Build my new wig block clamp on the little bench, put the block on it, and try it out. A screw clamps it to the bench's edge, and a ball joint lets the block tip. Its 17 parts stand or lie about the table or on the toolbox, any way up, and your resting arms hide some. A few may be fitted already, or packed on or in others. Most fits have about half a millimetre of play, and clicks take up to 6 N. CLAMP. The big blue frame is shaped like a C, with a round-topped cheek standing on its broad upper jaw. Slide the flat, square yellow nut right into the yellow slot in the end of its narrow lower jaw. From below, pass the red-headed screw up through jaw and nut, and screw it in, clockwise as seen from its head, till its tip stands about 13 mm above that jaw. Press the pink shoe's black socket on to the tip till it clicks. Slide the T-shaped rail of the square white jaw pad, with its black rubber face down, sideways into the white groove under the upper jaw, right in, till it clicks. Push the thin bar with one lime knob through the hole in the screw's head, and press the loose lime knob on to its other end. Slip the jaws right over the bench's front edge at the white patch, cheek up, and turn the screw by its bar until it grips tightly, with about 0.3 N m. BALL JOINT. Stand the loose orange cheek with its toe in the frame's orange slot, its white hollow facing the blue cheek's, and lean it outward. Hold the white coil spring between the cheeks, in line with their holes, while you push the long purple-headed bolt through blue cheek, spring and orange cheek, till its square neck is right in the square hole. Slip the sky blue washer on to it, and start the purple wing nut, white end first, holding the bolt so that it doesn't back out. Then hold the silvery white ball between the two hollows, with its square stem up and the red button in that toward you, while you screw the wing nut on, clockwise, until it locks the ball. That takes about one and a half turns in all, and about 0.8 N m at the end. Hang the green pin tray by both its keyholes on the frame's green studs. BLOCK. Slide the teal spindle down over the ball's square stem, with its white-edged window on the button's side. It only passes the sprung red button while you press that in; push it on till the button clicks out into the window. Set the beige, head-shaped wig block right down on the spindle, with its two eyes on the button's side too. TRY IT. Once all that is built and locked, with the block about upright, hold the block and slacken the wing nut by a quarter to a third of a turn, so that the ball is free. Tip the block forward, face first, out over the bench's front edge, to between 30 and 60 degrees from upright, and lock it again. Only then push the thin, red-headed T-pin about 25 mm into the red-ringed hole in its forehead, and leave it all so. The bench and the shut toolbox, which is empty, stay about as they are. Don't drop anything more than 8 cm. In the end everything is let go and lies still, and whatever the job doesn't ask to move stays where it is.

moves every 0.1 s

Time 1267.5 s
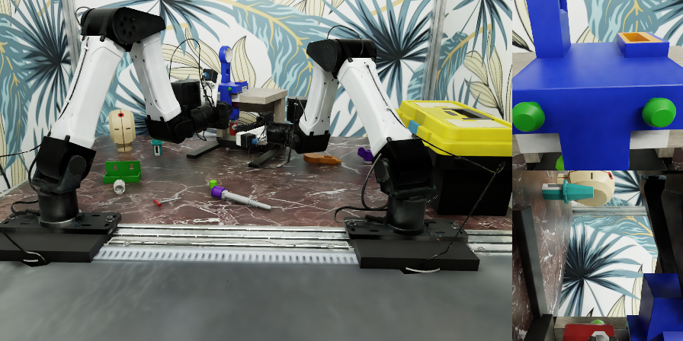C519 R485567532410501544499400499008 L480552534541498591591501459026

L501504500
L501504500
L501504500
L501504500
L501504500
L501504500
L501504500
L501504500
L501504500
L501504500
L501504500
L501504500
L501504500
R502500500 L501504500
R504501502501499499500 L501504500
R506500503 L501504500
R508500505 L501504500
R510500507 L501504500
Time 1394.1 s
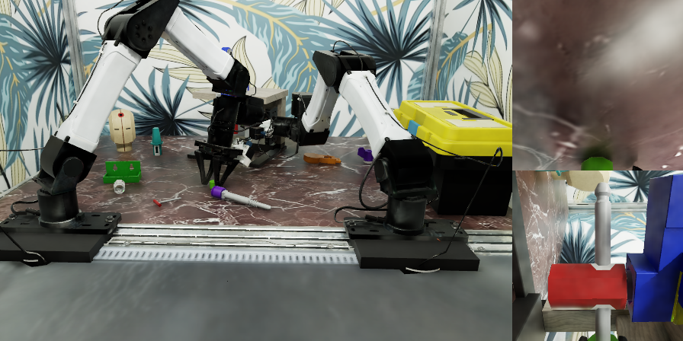C519 R488566548407499537501400500018 L474589475481596481575502434040

R501501503 L503500503
R500501503 L502499502
R500501503 L501499502
R501501503
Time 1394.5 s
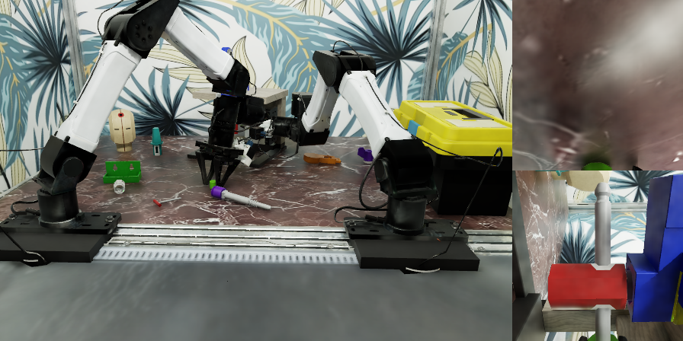C519 R488566548407499537501400500018 L475590476482597482575501434040

R501501503
R500501503
R501501503
R501501503
R500501503 L500499500500500500460
R500501503 L500499500500500500460
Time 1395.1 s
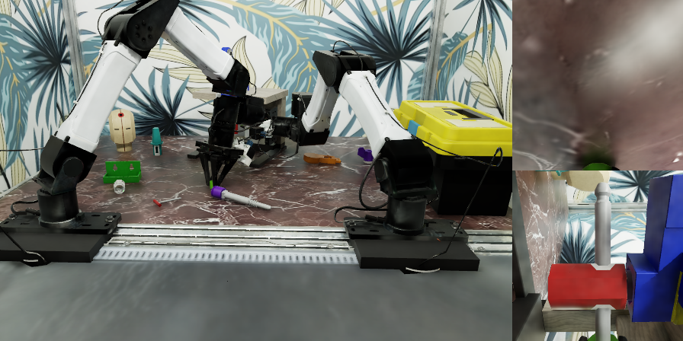C519 R488566548407499537501400500018 L475590476482597482575502434016

R501501503 L500499500500500500484
R500501503 L500499500500500500485
R500501503 L500499500500500500485
R501501503
R500501503
R501501503
R501501503
R500501503
R500501503
R501501503
R501501503
R501501503
R500501503
R500501503
R501501503
R500501503
R500501503
R501501503 L496489500500500501490
R501501503 L493479499499500502490
R500501503 L484474502500500501490
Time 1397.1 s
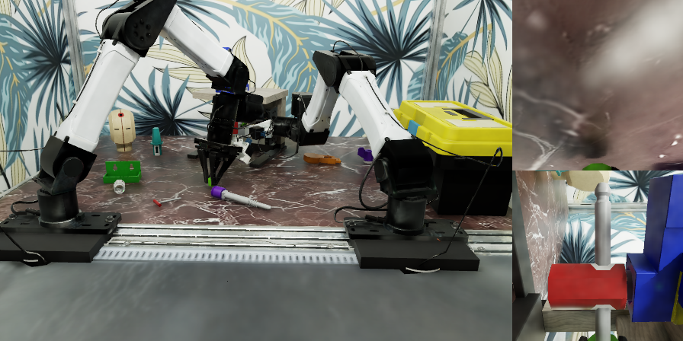C519 R488566548407499537501400500018 L474587475481596481575502434016

R500501503 L478474505501500500490
R501501503 L469484510503501498490
R501501503 L464496510504502496490
R501501503 L475505513506505493490
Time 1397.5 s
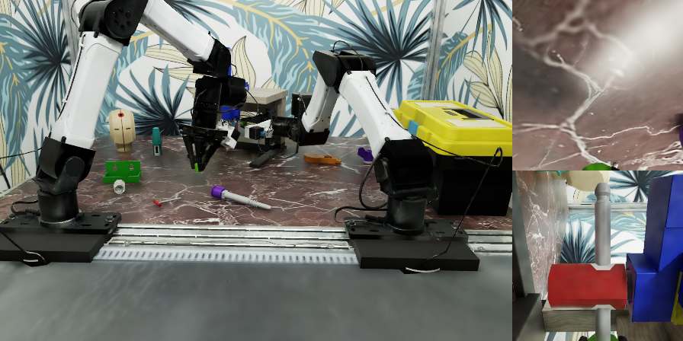C519 R488566548407499537501400500018 L465580477486597483577500437016

R500501503 L491509520510508489490
R501501503 L509507528515511484490
R500501503 L518506532518512482490
R501501503 L522502536520512481490
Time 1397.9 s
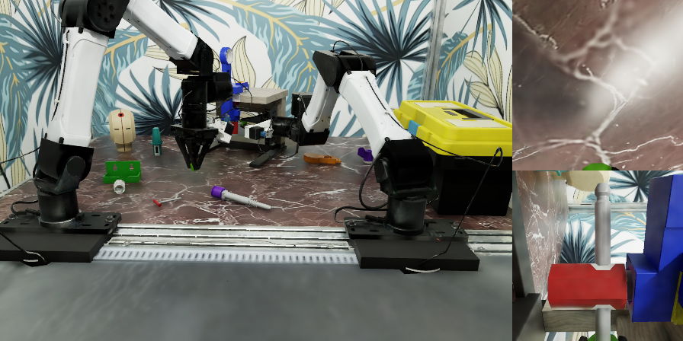C519 R488566548407499537501400500018 L464580482497600495573498431016

R500501503 L524499539521512480490
R500501503 L524496539522512480490
R500501503 L524492538522512481490
R500501503 L524488538523512481490
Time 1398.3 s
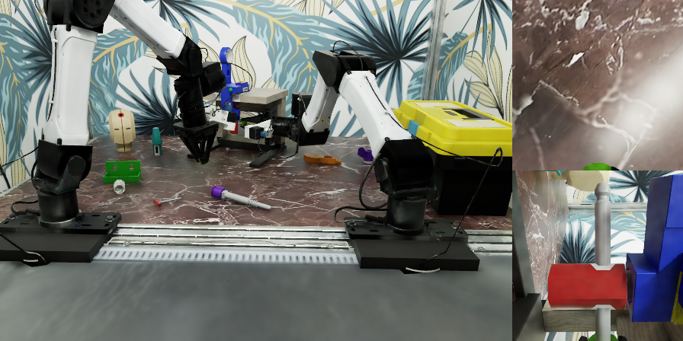C519 R488566548407499537501400500018 L468578490515598512566499425016

R501501503 L524484538524512482490
R501501503 L522482538526512483490
R501501503 L522479538527512483490
R501501503 L520481540528512484490
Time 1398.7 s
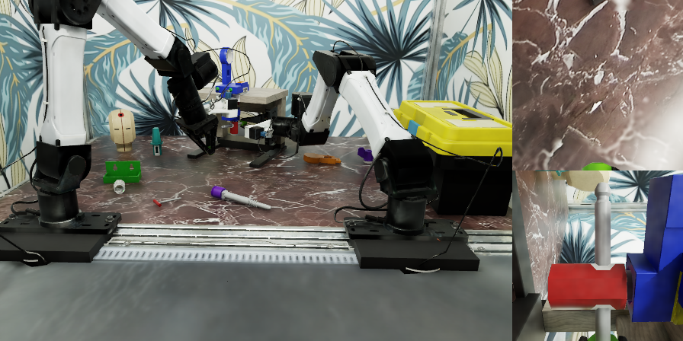C519 R488566548407499537501400500018 L472575497528592527560505420016

R501501503 L520483543529511485490
R501501503 L518489546530510487490
R500501503 L517493547532510488490
R500501503 L514494547533509489490
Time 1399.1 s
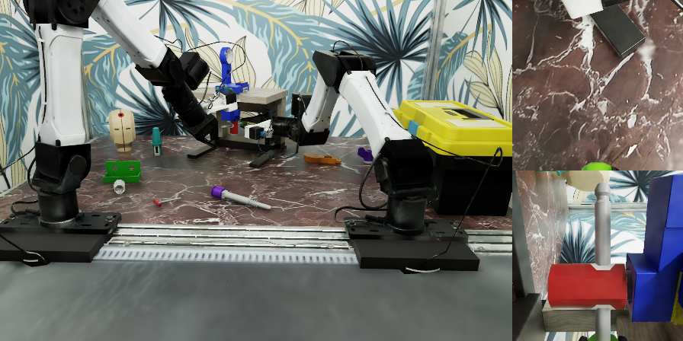C519 R488566548407499537501400500018 L475573508542578546554519418016

R501501503 L512496546533509490490
R501501503 L509496543534508491490
R501501503 L506492539534508492490
R501501503 L503486534536507493490
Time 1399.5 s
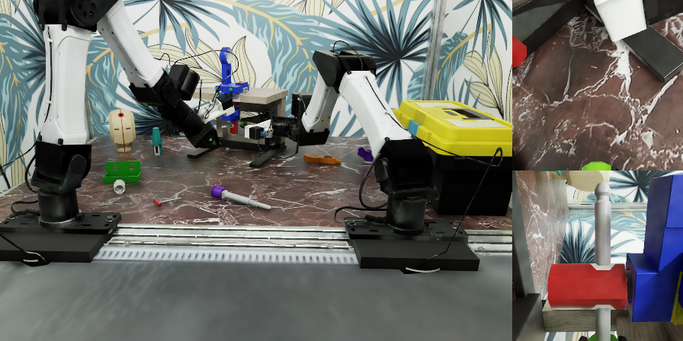C519 R488566548407499537501400500018 L474575517549563561551536422016

R501501503 L500480531537507493490
R501501503 L497476525537506494490
R500501503 L494474520537505495490
R500501503 L492470514537504496490
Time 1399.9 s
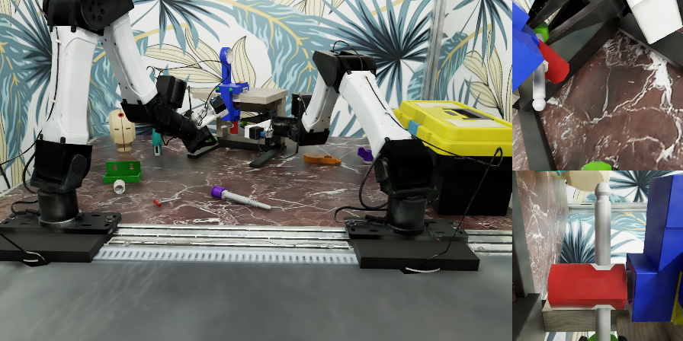C519 R488566548407499537501400500018 L472573522553545572550552430016

R501501503 L490467510538503497490
R501501503 L492472511532502498490
R501501503 L496477512527502499490
R500501503 L502482513520502499490
